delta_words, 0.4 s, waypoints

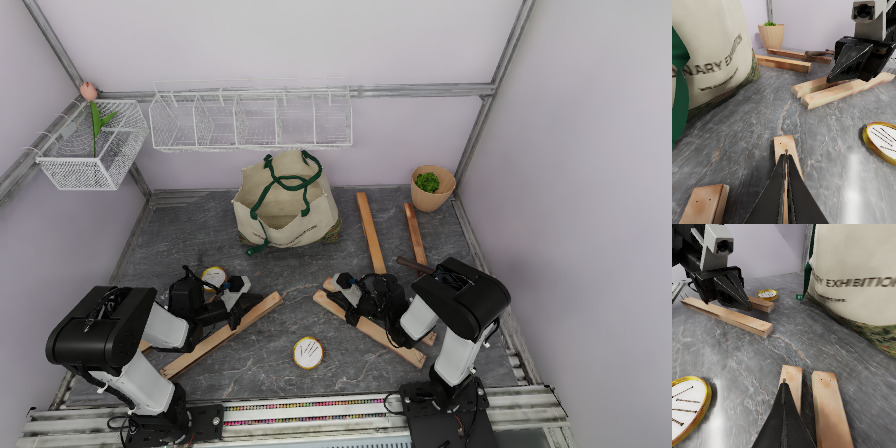R 1 789 392, -86 33 39, 41 0 91, 0. L -200 795 387, 81 34 48, 52 -1 -86, 0. Camera 855, 1 77 64, 100 -2 0

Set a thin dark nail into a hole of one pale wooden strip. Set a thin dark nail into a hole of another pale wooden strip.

R left 3 down 4 away 2 tipaway 0 close 1 L right 5 down 2 away 2 close 1
